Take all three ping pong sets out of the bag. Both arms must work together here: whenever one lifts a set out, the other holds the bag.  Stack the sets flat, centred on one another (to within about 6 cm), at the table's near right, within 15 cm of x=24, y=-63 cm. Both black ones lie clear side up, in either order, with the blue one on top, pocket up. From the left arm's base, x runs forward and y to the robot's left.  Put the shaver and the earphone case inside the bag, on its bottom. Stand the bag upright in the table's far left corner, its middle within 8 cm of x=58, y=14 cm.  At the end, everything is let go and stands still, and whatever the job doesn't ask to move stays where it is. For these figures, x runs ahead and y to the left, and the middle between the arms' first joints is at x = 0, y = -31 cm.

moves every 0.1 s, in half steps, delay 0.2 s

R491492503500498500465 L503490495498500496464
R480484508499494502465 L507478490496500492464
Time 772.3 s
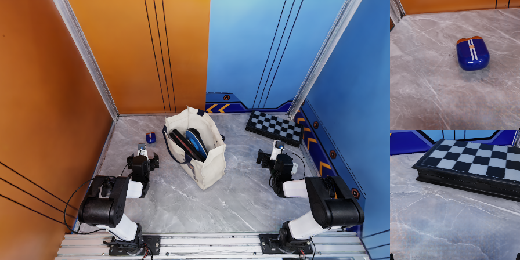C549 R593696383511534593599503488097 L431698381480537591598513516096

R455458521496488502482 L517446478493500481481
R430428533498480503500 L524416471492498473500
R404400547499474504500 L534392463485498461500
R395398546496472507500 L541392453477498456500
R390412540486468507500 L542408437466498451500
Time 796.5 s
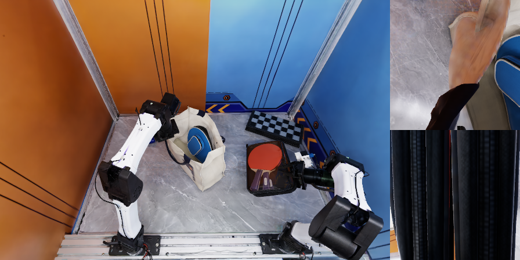C549 R582673340424549542544587477041 L466660379497595531593491537005

R507526504532506524490
R503508507529506522490
R503510509529508522490
R505514511530508520490
R504524508525510524490
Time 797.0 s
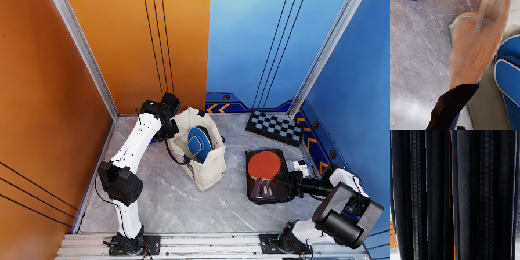C549 R584686337421546542542589482041 L466660379497595531593491537005

R502526508523510527490
R499518512524510525490
R500510514524512525490
R498494513519512522490
R498494511513512523490
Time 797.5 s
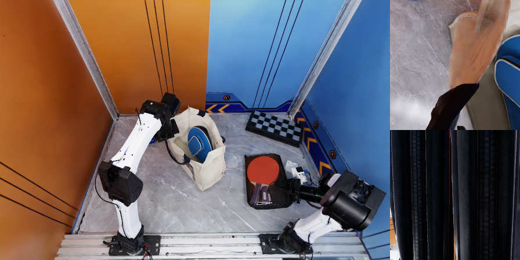C549 R586698336419540543538592488041 L466660379497595531593491537005

R496494509509512523490
R494496508506512523490
R494496506503512521490
R496496502500512522490
R496494502498512521490
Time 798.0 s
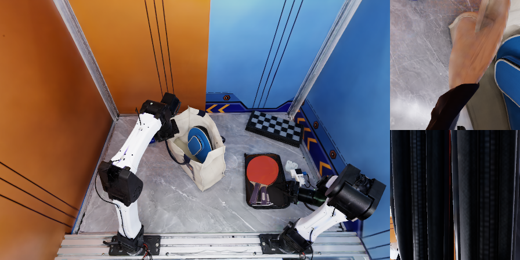C549 R587702338417533546535594496041 L466660379497595531593491537005

R496496502498510521490
R496500499498510518490
R496500499497508515490
R497498498497508512490
R497496498497506512490
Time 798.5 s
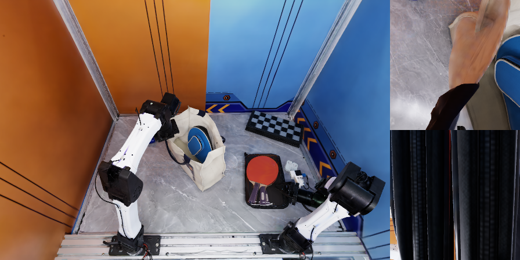C549 R586704338417528548530595496041 L466660379497595531593491537005

R497494498497506512490
R497494498496506509490
R497492498496506509490
R497492498496506509490
R497492498496506509490
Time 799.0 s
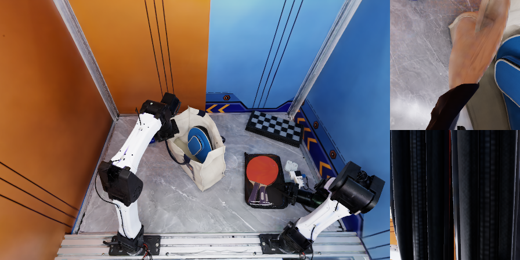C549 R586705338416526548528596496041 L466660379497595531593491537005

R498492499496506509490
R498492499497504508490
R498492499496504507490
R498492499497502505490
R498492499497502505490
R498492499497502505490
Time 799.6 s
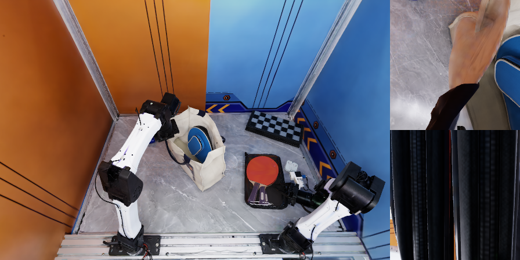C549 R586705338417526549527596496041 L466660379497595531593491537005

R498492499
R498492499498502503540 L497500498
R497494501499502502540 L492500494502500497496
R500496500497500493540 L482504488506500492496
R500502500498498482518 L472506481511500488496
R507506497496496466513 L463508476514500483496
R512514496494496455505 L464508474515502481496
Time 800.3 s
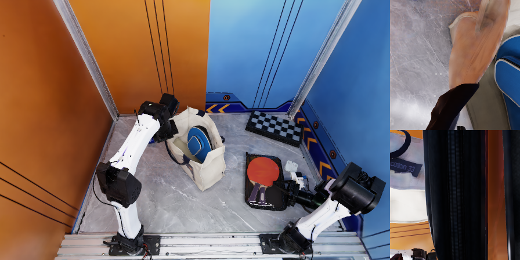C549 R586703338418524551524597492087 L464661378499595532592489537005

R523524494491492446500 L470506480513504484496
R532532492487492441500 L478504486509504489496
R544526491484492437500 L492502494502504497496
R550514490484492434500 L502498501499504502496
R548486496487492433500 L515496510494504508496
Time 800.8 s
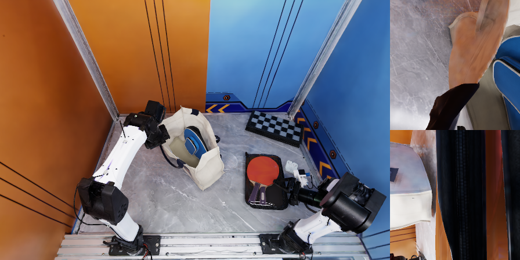C549 R589701337425542552543590489095 L459662374507592539590477537005

R544460505487492433500 L525492517490504515496
R520444521492492444500 L528490516488502518496
R499440533495492453500 L524492507488500518496
R496456536499496466500 L512492496488496514496
R488462550506498470500 L501494488489496512496
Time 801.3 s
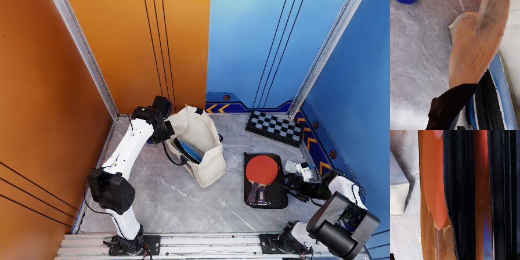C549 R592694337440567544569571486095 L464661380504593537592482535005

R480464563511498473500 L494496487491494511496
R470456578518494473500 L494496484491496511496
R491460575523498477500 L492496483493496510496
R492456588530500477500 L491496482494498508496
R486452597534498474500 L489496481496498507496
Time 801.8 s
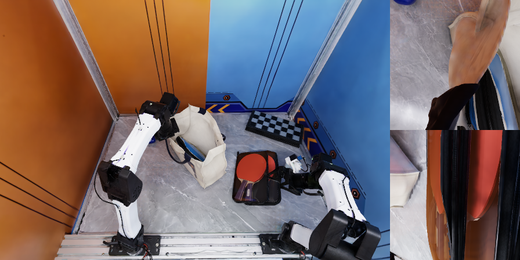C549 R582688339442574534574565485095 L467661382500594534592487536005

R470440607537494474500 L491496482496498507496
R486444601539496478500 L491496482496498507496
R484444607540498479500 L489496483496500507496
R477446610540498479500 L491498484497502505496
R462436622543494478500 L492498487495502504496
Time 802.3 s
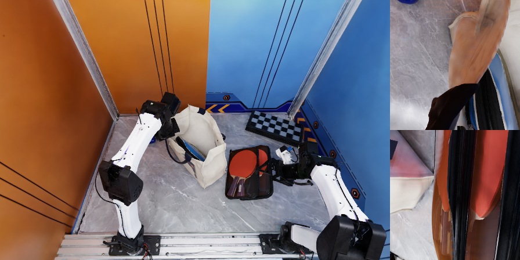C549 R574684345444577531578562488095 L466661381498594533592489538005

R475438613544496481500 L493498488495502504496
R473436617545498482500 L495498489496504502496
R465434618547498483500 L497500493
R452426627548494482500
R463432617548496486500
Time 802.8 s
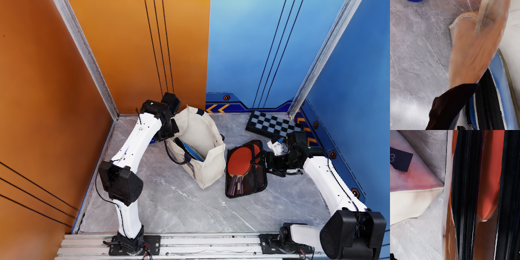C549 R566679352447579529581558493095 L465660380496595532592491539005

R462432619549496487500
R456432620548498486500
R444424628550494486500 L502500497
R455430614548496489500 L502500497
R457432611548498489500 L502500497
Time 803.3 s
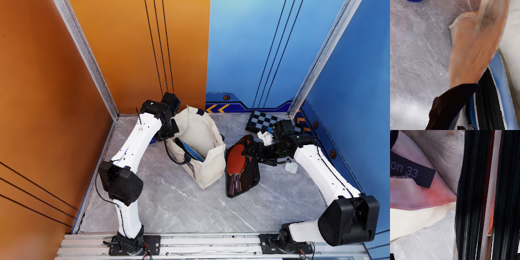C549 R557674361448580529584554500095 L465660380496595532592491538005

R453432610547498488500
R439426618545496487500
R431430608543494486500
R429434592542492484500
R436444575537494484500 L501498503503494499496
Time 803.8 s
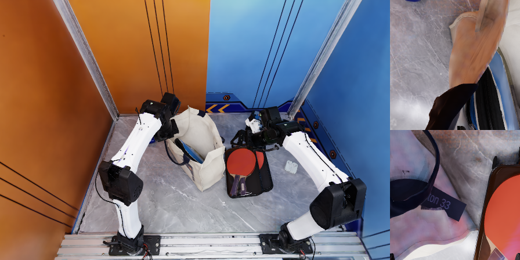C549 R546666373447579533585552513095 L465661379496595531593492535005

R432448558534490484500 L501498503503494499496
R428452546533488483500
R422452537534486484500
R420454531534482484500
R417456527534480484500
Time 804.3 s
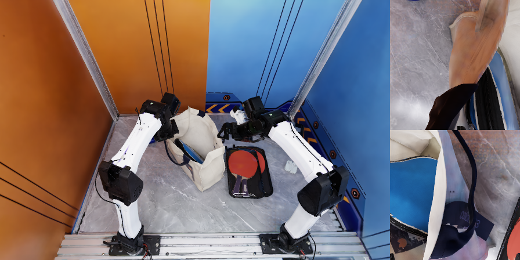C549 R531659376447579531585547525095 L465661379496595530593492536005

R422458530533482486500
R442466533532488488500
R451470534531490489500
R453472534532490492500
R446472534531490494500
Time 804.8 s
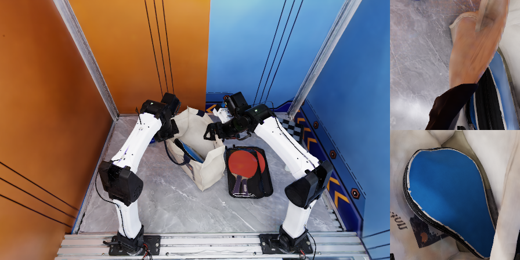C549 R517654373448581526582541539095 L465661379496595531592492537005

R450474536531492494500
R456472541532494495500
R464474543532496495500
R467476543531498497500
R467476543533498498500
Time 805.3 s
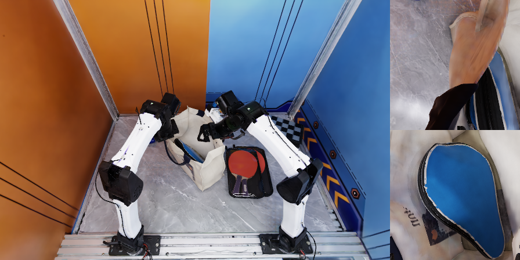C549 R510652371448583522580539546095 L465661379496595531592492537005

R466476544533498498500
R464474543533498498500
R468474548532498499500
R473478547532500499500
R478482548531502501500
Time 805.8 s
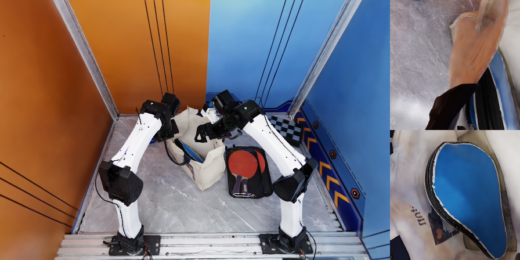C549 R507651370448583520579537549095 L465661379496595531592492537005

R480482549531502501500
R480480549531502501500
R480480549531502501500
R478480548529502503500
R479480546527504503500
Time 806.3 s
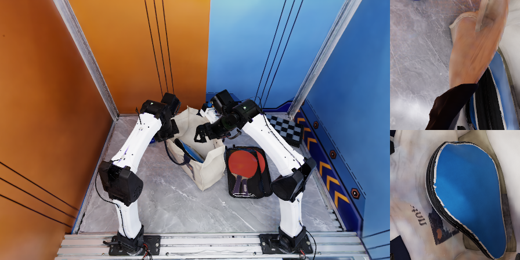C549 R507651370449584521579535550095 L465661379496595531592492537005

R483478539523504506500
R486478532517502507500
R488482521513502506500
R492486512507500504500
R497494505
